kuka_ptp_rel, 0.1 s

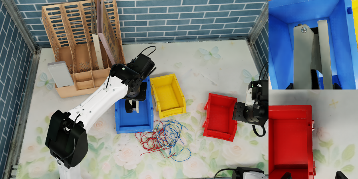R joints -8 62 49 -53 4 7, 245 -346 136, 40 -11 -91, -27 -96 0, 51. L joints -39 105 95 -62 -11 -28, 340 70 162, 34 -4 -94, -16 -99 -1, 43. Camera -138 77 979, 52 -1 -85, -4 -100 -1

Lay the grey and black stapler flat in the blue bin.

R: GRIP(50.1)
L: PTP_REL {A1 -0.06, A2 0.48, A3 0.69, A4 -0.31, A5 -0.24, A6 -0.31}
L: GRIP(0.0)
